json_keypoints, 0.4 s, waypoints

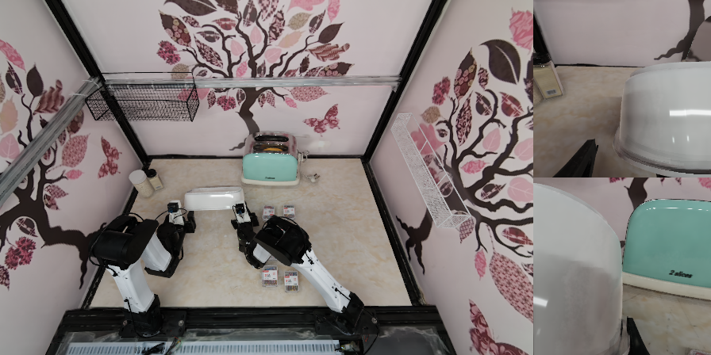R 417 34 66, 100 9 2, 9 -99 12, 6. L 379 268 90, 98 1 -19, 1 -100 0, 49. Camera -129 -60 899, 64 0 -77, -1 -100 -1
{"right": {"points": [297.3, 23.3, 64.2, 415.6, 46.8, 64.6, 417.9, 21.5, 67.8]}, "left": {"points": [260.8, 266.7, 112.4, 379.1, 233.4, 90.1, 378.2, 302.9, 90.1]}}

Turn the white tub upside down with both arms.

{"right": {"points": [297.9, 23.6, 64.8, 414.3, 67.4, 63.0, 420.4, 3.5, 70.5]}, "left": {"points": [260.6, 266.4, 112.3, 378.9, 232.8, 89.8, 378.1, 303.0, 90.2]}}
